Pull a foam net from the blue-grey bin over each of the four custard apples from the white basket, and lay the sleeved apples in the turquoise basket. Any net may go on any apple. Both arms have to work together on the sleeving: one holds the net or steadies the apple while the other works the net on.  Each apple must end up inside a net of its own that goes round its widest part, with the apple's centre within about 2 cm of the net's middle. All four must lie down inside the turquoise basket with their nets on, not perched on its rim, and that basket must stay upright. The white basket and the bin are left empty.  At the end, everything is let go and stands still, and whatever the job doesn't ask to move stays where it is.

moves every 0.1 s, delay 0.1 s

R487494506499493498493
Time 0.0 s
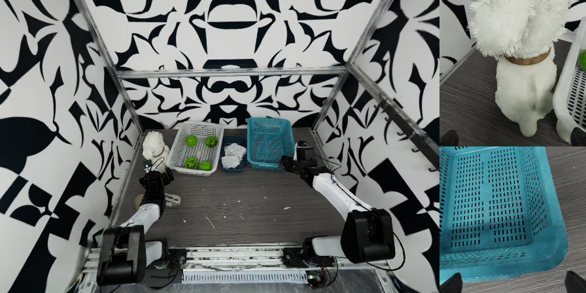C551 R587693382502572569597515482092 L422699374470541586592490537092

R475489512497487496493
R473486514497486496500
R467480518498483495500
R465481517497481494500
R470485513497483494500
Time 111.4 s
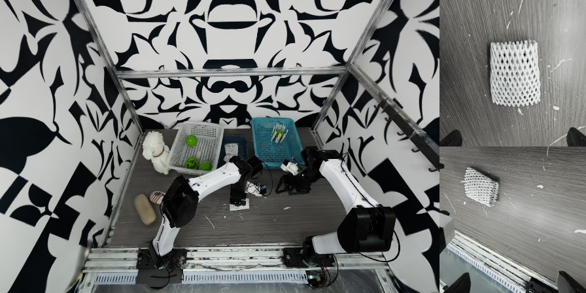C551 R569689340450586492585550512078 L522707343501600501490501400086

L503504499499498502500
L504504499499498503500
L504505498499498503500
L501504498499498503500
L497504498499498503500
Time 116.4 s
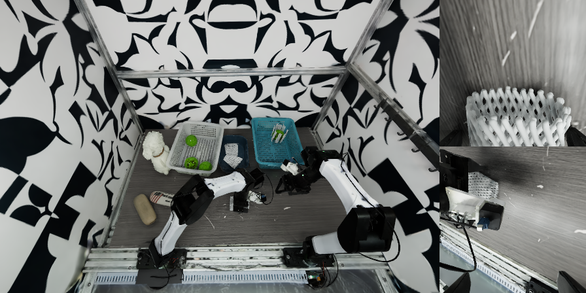C551 R569689340450586492585550512069 L524728343499600500493500400076

R500500500500500500460 L500500500500500500460
R500500500500500500460 L500500500500500500474
R500500500500500500460 L500500500500500500494
R500500500500500500469
R500500500500500500493
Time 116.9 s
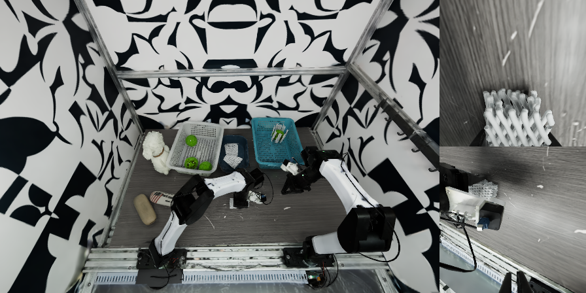C551 R569689340450586492585550512000 L524728343499600500493500400041

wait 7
L500485500500500499500
L500470500500500498500
L500464500
L504456501501499489500
L506453500501498480500
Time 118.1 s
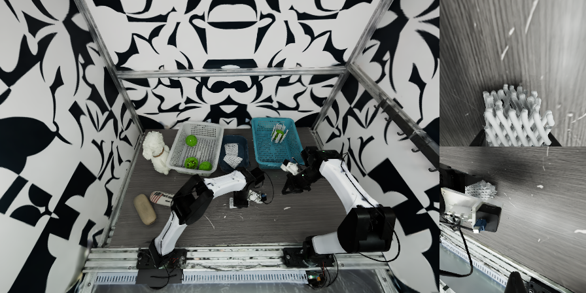C551 R569689340450586492585550512000 L524723342500600500493500400041

L508457498501497473500
L511465501501497469500
L516474503502497467500
L520478504502497466500
L523476505503497465500
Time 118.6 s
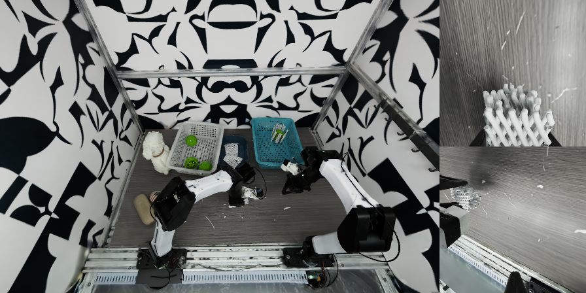C551 R569689340450586492585550512000 L523718340524597499498500400041

L526470507504497463500
L526467508504497462500
L526465509505498461500
L526464509505498461500
L526463509506498461500
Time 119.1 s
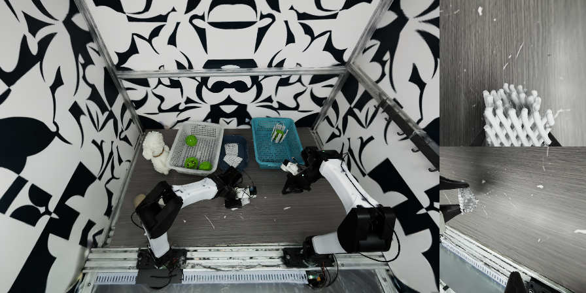C551 R569689340450586492585550512000 L526717340558582503506499400041

L526460509506498461500
L525458509507498460500
L524455510507498460500
L522453510508499460500
L522450510509499459500
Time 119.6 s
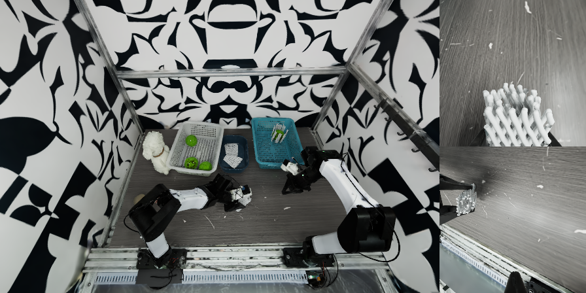C551 R569689340450586492585550512000 L530715340579560507512497401041

L520451509509499460500
L517465508508499465500
L514474507508499469500
R486495503 L511478507509500476500
R472491506 L508479506509501481500
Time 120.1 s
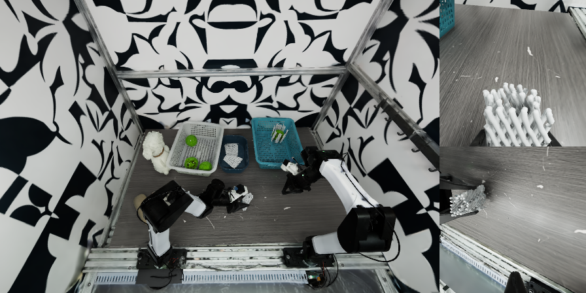C551 R568689340450586492586550511000 L534715341593534513516493401041

R462486509 L506478505509502485500
R467486511 L504480504508502489500
R471487513 L502487502507502492500
R475491512 L501491502506502493500
R475491512 L501494501505502494500
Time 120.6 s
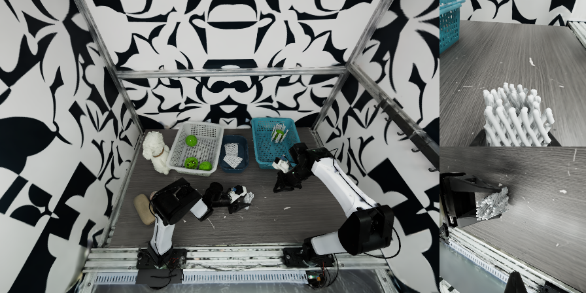C551 R556685341451586491586550512000 L536715342596526514515496401041

R478492512 L500494501504501494500
R481493511 L500491502505501494500
R484494510 L501489502505501494500
R486494509502500499500 L501489502505501495500
R487495509 L500491502504501496500
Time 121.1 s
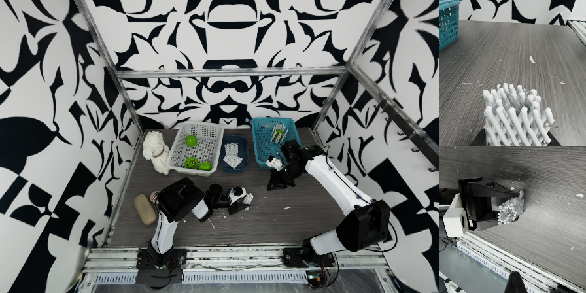C551 R550683342450586491586551511000 L536716342596525514515496401041

R487495509 L500492502504501496500
R488496509 L500493502504501496500
R490497509 L500493502504501496500
R493498509502500498500 L500493502503501497500
R496499509503500498500 L500493502503501497500
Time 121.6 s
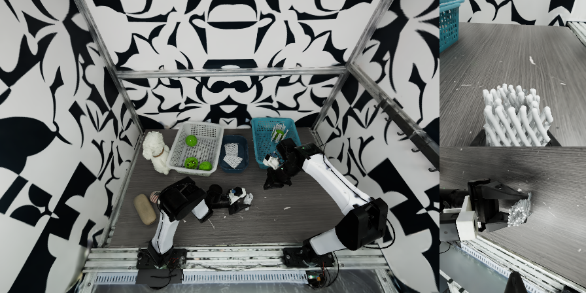C551 R548682342450586490586551510000 L536716342596523514515497401041

R496499508503499498500 L500493502503501497500
R497499507503499498500 L499493502503501497500
R496499507503499499500 L499493502503501497500
R497499507 L500493501502501498500
R498499505 L501494500
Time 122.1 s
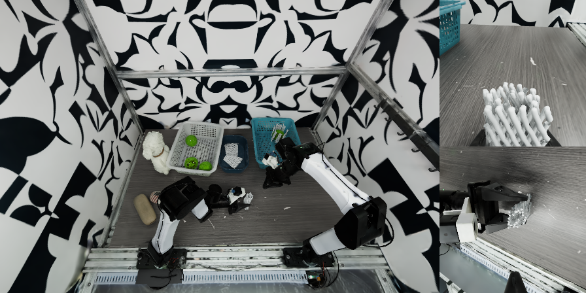C551 R547682344451587492586550511000 L536716343597522514515498401041

R499499503 L501495499
L501496500
L501496500
L501496500
L501497501
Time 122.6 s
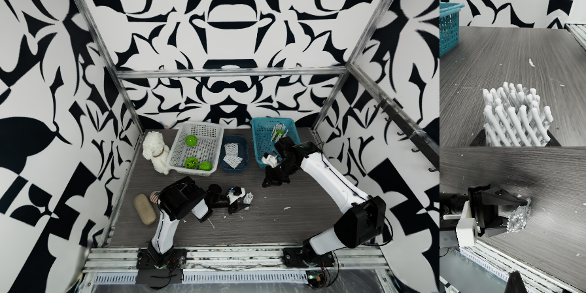C551 R547682345451587493586549512000 L536715342597521513514498401041

L501497501
L501497501
L501497501
L501497501
L501497501
L501497501
L501497501
L501498500
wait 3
R494506498 L500500500500500500509
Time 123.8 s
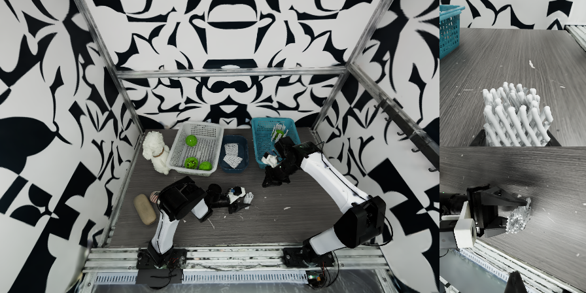C551 R547681345451587493586549512000 L536715342597521513514499401043

R487512498 L500500500500500500509
R488512498 L500501500500500500505
R489516497
R491517498
R490518498
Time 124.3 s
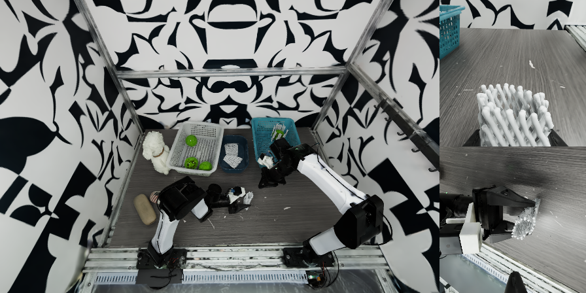C551 R542684344450587493586550513000 L536715342597521513514499401049

R494515499
R496513500
R497513500
R496514498
R495515498
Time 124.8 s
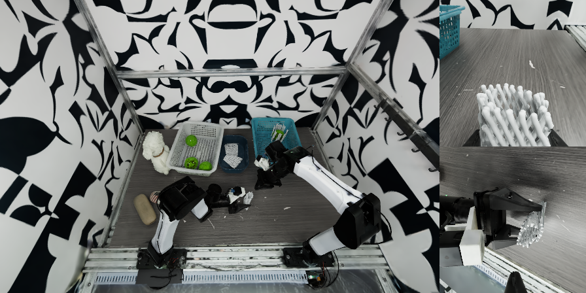C551 R538686344450586493585550513000 L536715342597521513514499401049

R496515498
R496514498
R499512498
R501510499
R503509499
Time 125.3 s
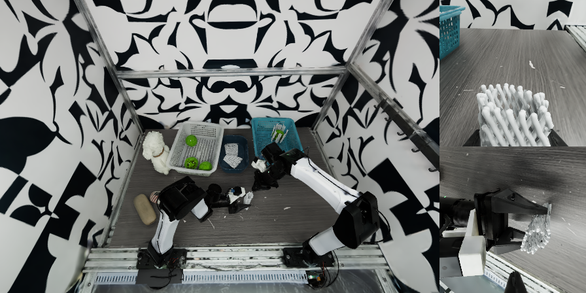C551 R536688343450586493585550513000 L536715342597521513514499401049

R503509498
R503509498
R503509498
R503507498
R502504499
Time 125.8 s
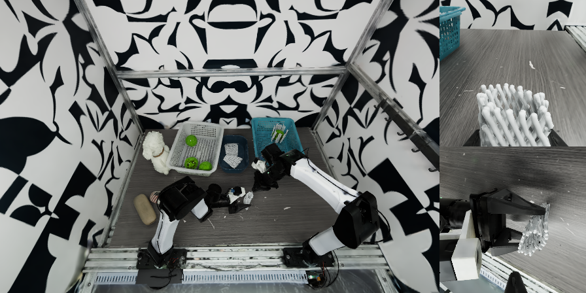C551 R537690343451587492586549512000 L536715343597521513514499401049

hold
hold
hold
hold
R498507501498502501500
R497514502496504502500
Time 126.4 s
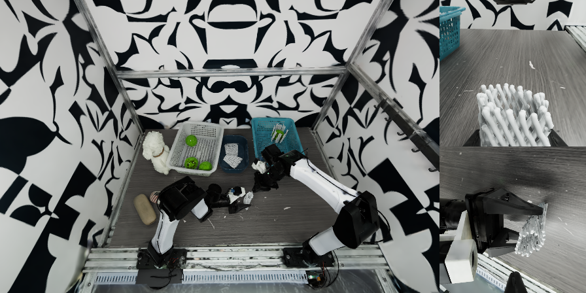C551 R537692343452587492587549511000 L536715343597521513514499401049

R496517503495506503500
R495515504496506504500
R495508505497505505500
R494505504498504505500
R494504503499502504500
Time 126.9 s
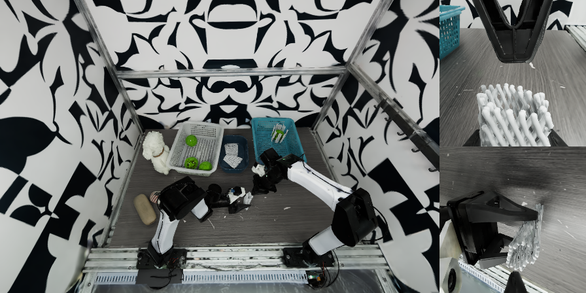C551 R536698343450586491586550505000 L536715342597521513514499401049

R495506502498502503500
R495506502498502503500
R496507502498502503500
R497504502499502503500
R497501502499501503500
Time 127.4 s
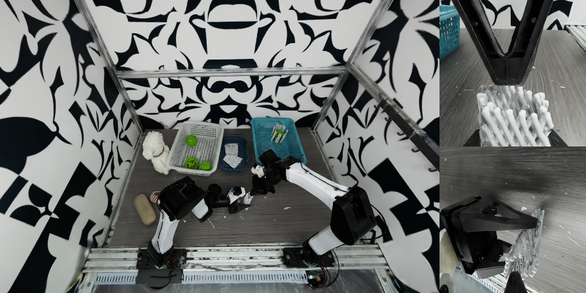C551 R536701344450586492586550502000 L536715342597521513514499401049

R497498502499501503500
R498498501
R498498500
R498498500
R498498500
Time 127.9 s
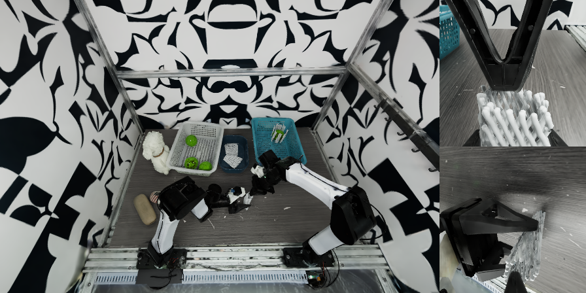C551 R535701344449585492586552502000 L536715342597521513514499401050

hold
hold
hold
hold
hold
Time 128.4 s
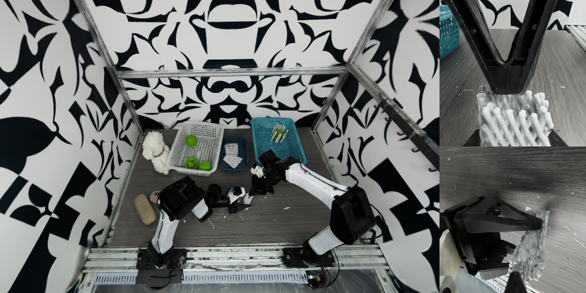C551 R534700344447585491585553501000 L536715342597521513514499401050

R500501501
R500502501
R499504501
R499506500
R499509499
R499511498
R498512498
R497512499
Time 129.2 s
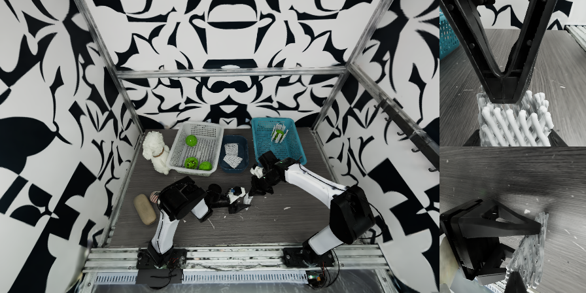C551 R534703344447585491585553501000 L536715342597521513514499401050

R497510499
R497510499
R497510498
R497510498
R498509498
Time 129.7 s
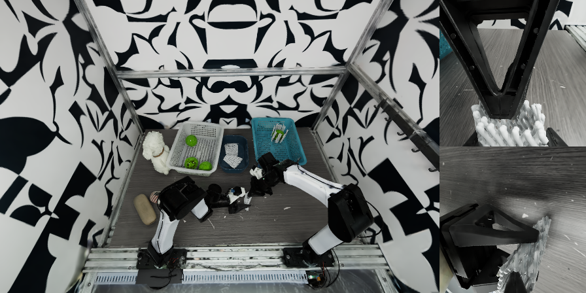C551 R534705344446584491584554500000 L536715342597521513514499401050

R499508498
R499508498
R499508498
R500507498
R502507498
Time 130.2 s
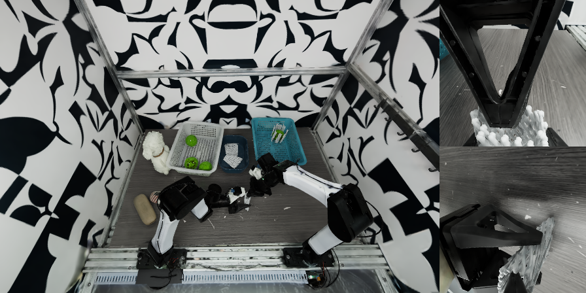C551 R533705344445583492584555501000 L536715343597521514514499401050

R503507498
R503506498
R503506497
R504506497
R504505497
R504506497
R504505498
R505504498500500496500 L502499500
R506503498501500495500 L504499500
R510503498501500493500 L506499501
R513504497501500491500 L507499503
R516504497502500489500 L508499503
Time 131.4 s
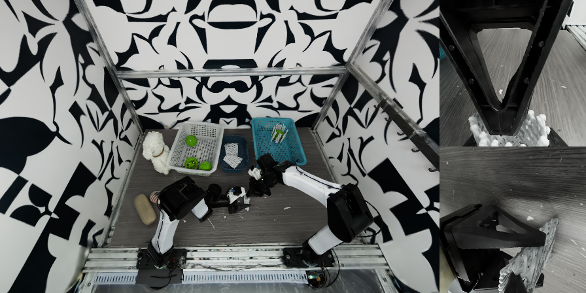C551 R532706344445583492584555502000 L536715343597521513514499401050

R518504497502500487500 L509499503
R516507496502500488500 L507499503
R514509496501500490500 L506499503
R513510496500500492500 L505499502
R512512496500500492500 L504499502
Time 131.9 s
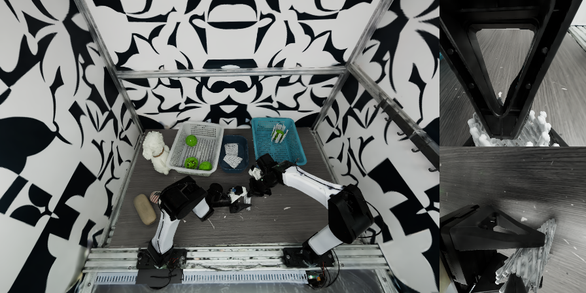C551 R533706345449586494586551503000 L537715343597521513513499401050

R511515496499500492500 L504499502
R511516495499500492500 L504499502
R511516495499500492500 L504499502
R511516495499500492500 L504499502
R511516495499500492500 L503499501
R511516494498500492500 L503499501
R511516494498500492500
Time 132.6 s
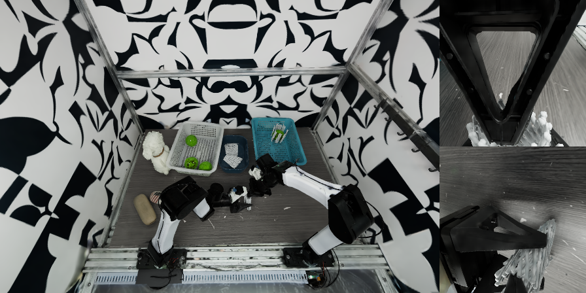C551 R533706345449586495586551503000 L538715343597521513514499401051

R511515494498500492500
R511515494498500492500
R511515494498500493500
R510515493498500493500
R510515493498500493500
R510515493498500493500
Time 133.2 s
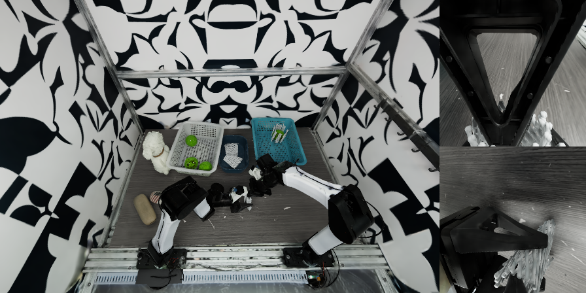C551 R533706345450586496586550504000 L538715344597521514514499401051

R510515493498500493500
R510515493498500493500
R506509496499500496500 L499499500501500500540
R501503499500500500500 L500499500501500500540
L488500499500499500522
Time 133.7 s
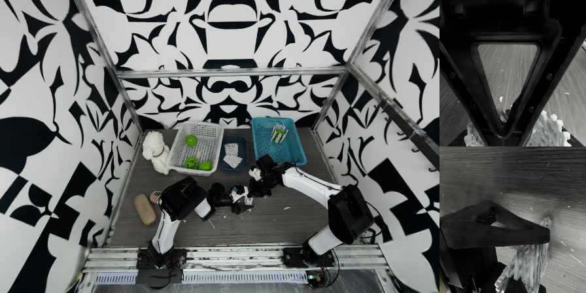C551 R535710343453588494588547503000 L540714343597520513513500401089

R496489505503500504500 L476502498
R496487506503500504500 L463499496499499502500
R496487505503500504500 L454492496
R497487505503500504500 L464486497
R497487505502500504500 L468481501503502504500
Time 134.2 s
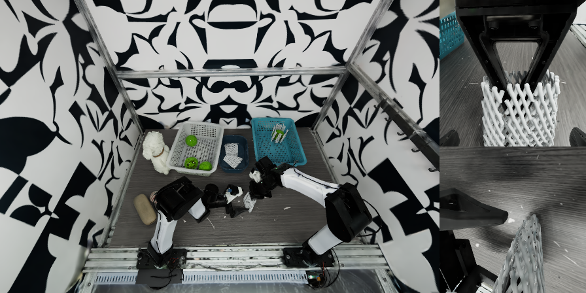C551 R535711344453588494588547503000 L529712344596521517517499402090

R497487504502500504500 L468482503502502509500
R496488504502500503500 L464483505501502512500
R496488503502499503500 L465485509500501517500
R497489503502499503500 L469493510498501521500
R498492502 L473494512497501522500
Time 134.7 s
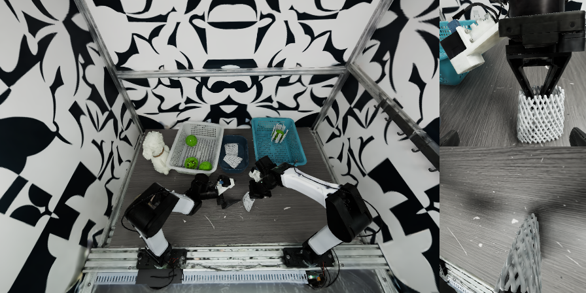C551 R534708344451587495587549504000 L520698352593529521519511402090

R500496500 L471493512496501523500
L469496512495500524500
L469497510495499523500
L466497512496498524500
L464497515497498524500
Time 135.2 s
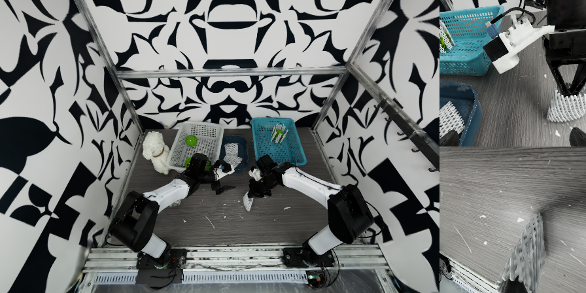C551 R534707344450587495587550504000 L514690361585547524517518403090

L465497514497498522500
L463504517497498523500
L462514519496498524500
L463519518495498523500
R501501500501500495500 L461518520496498522500
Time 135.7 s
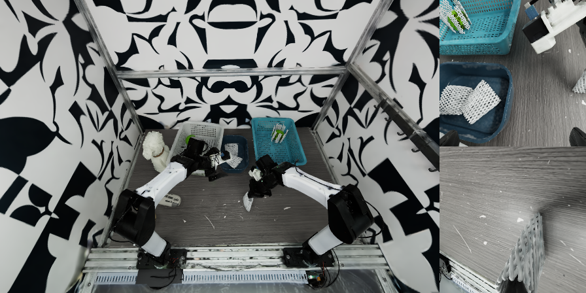C551 R534707344450587495587550504000 L504684375569566530516527405090

R502502500501500490500 L461516521497498522500
R503503500502500486500 L462514522498498521500
R504507498501500484500 L461513523498498521500
R506512496499500482500 L460513523498498521500
R507514496498501482500 L461513522498497520500
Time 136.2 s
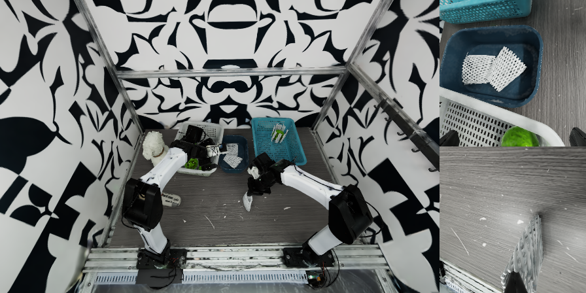C551 R533705345459591498591541508000 L494685387553577535512534407090

R507514496499501481500 L461514522498497521500
R507513496499501481500 L460514523498497521500
R507513496499501482500 L462513523498497520500
R508513497499502481500 L459516523498497521500
R509514496500502480500 L459518523497497521500
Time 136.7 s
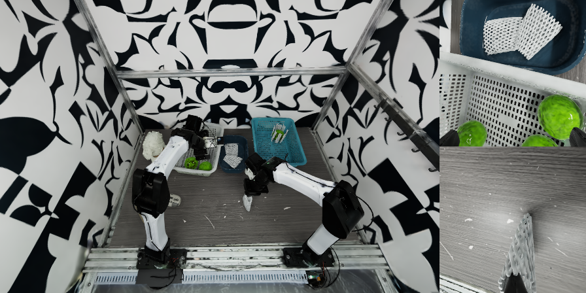C551 R533706345474597498596526510000 L484687401533585542507542409090

R508513496500502481500 L460519521497497520500
R508514496500501482500 L460521522497497520500
R507514497500502482500 L458522522497497521500
R506514497500502482500 L460521522498497520500
R506512497500502486500 L459521523498496520500
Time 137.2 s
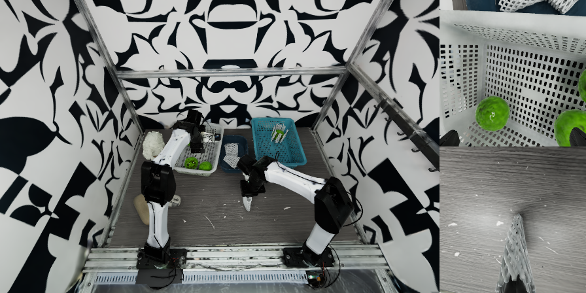C551 R532708345491600499599509512000 L473692416510588547499547412090

R508510497500502489500 L459521522498496520500
R509509497500502492500 L461519521498496519500
R507508498500502493500 L468517511497497515500
R506508498500501494500 L470515507496498513500
R505508498500501494500 L472513506496498511500
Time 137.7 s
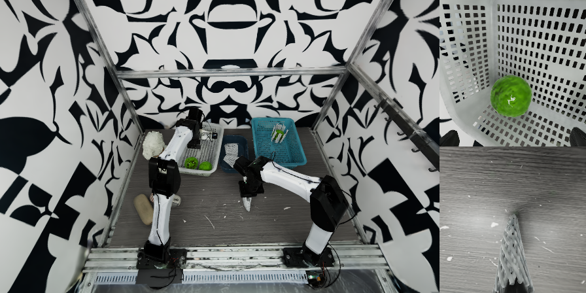C551 R533709345495600500599505511000 L466696426493586550493550414090

R504508497499501495500 L473512508496498510500
R503506497499501496500 L474514505495497509500
R502503498 L476515501495498508500
R502501499 L479514499494498507500
L480513499495498507500
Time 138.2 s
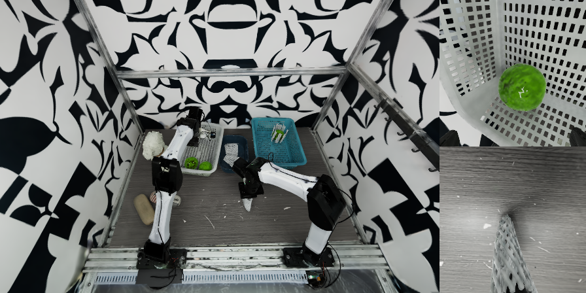C551 R534710344500600500600501510000 L462697430487584552490551415090

L480513500495498506500
L479514499494498506500
L481513498495498505500
L482511496495498504500
L484511493494498503500
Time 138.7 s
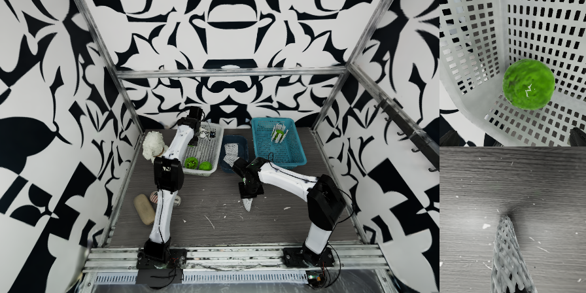C551 R534710344500600500600500510000 L460698433482583553488551415090

L485511493494498502500
L486511493494499502500
L486512492494499502500
L488511493494499502500
L492510494495499501500
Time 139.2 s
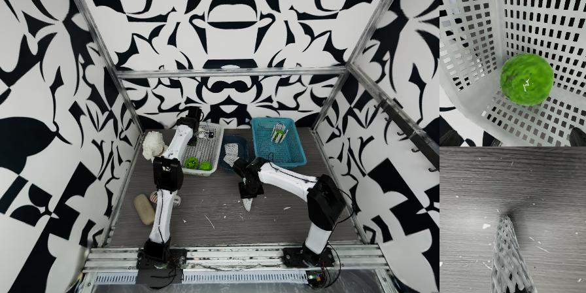C551 R534710344500600500600500510000 L457699432480584550488549414090

L497508495496500501500
L501504498
L502499500
L502497501
L502497501
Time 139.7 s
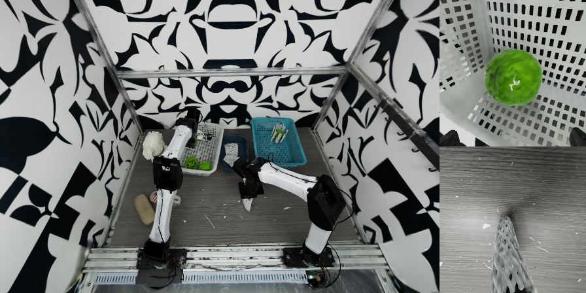C551 R534710344500600500600500510000 L456701431479586547488546412090

L502497501
L502497501
L502497501
L501497501
L501497501
L501497501
L501497501
R499504499 L500497501
R498508499 L500497501
R498510499 L500497501
R496511500 L500497501
R495510501 L500498501
R494510501
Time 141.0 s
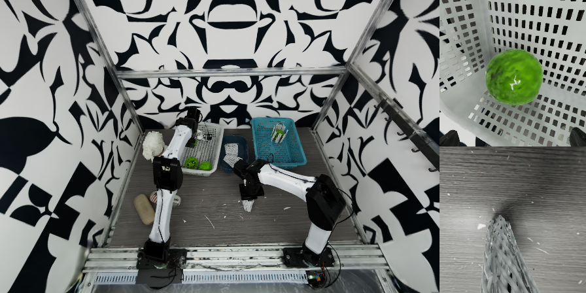C551 R535713343501600499600500510000 L456701431479586547488546412090

R494510501
R494510500
R495507501
R496505501
R496504502
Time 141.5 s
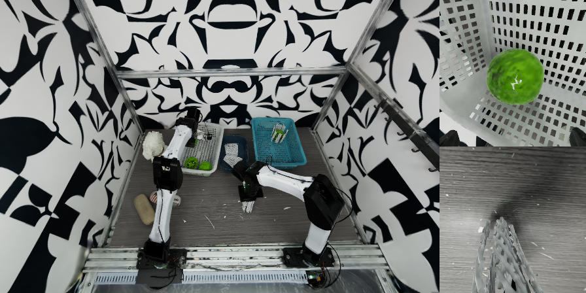C551 R534715343500600499599500511000 L456701431479585548488546412090

R497503501
R497503501
R497503501
R498503501
R499502501
R500502500
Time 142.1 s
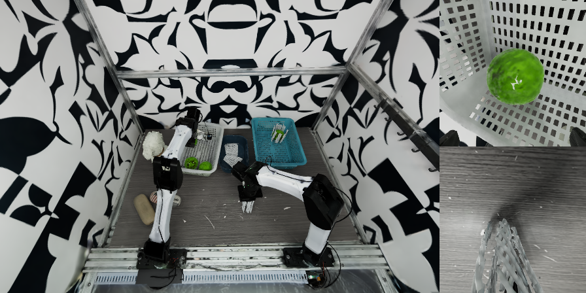C551 R534716343499600500600501510000 L456701431479585548488546412090

hold
hold
hold
hold
R500500500500500500514 L498512505502500500500
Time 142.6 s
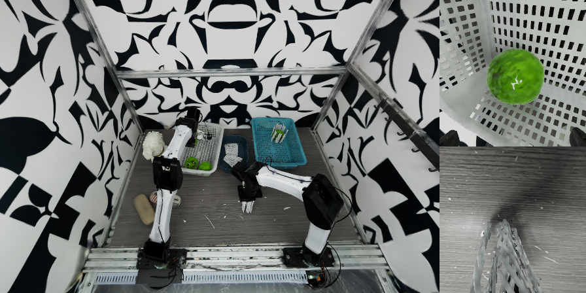C551 R533716343499600500600501510000 L456701431479585548488546412090

R500500500500500500512 L495524510
R500500500500500500509 L494533513503501500500
L492532516503501500500
R502486500500500501500 L490532518
R503474500500499502500 L489531519
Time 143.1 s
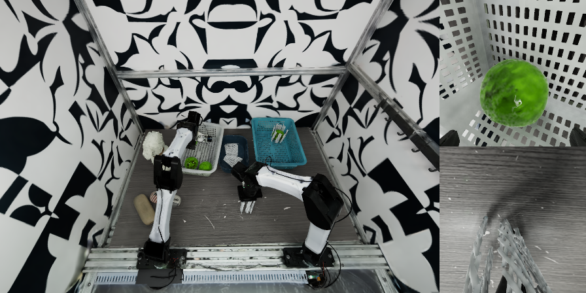C551 R534716343500600499600500510011 L455708436479583552487551415090

R511462501499499508500 L490538517
R517450504499499515500 L492540516
R515455506501499515500 L495529510
R518459504501497517500 L497518505
R519467500499495519500 L498511502
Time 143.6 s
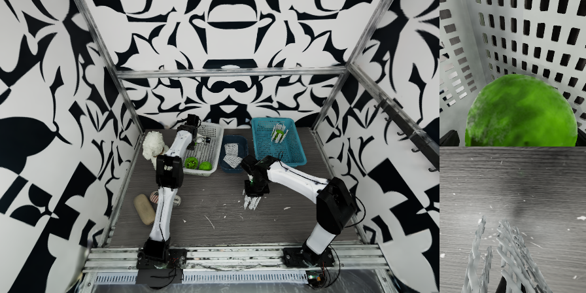C551 R539705345489599499599511507011 L452717440478583552487550414090

R524468498498494522500 L499508502
R527465501499495525500 L499509501
R522465500500493525500 L498510500
R516468497500492523500 L498511499
R511472495501491520500 L499509498
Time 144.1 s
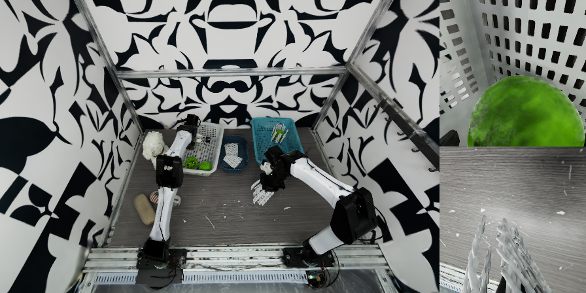C551 R552697347463593494593537505011 L452718441479583552487550414090

R505477494501492516500 L500505498
R503478495502493514500
R503478496503494513500
R505478497503496512500
R505478498504496511500
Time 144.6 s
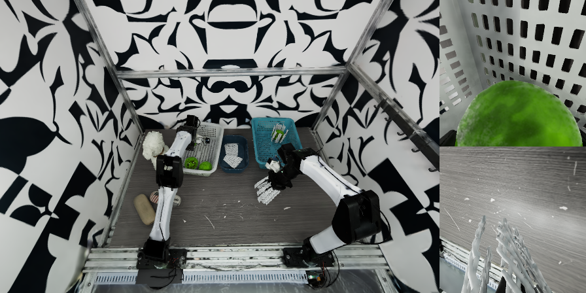C551 R555694346453587490587548507011 L452719441480583551487550414090

R504477499504497511500
R503477499504497510500
R503476500505497510500
R501477501505497509500
R500478502506497508500 L500498500
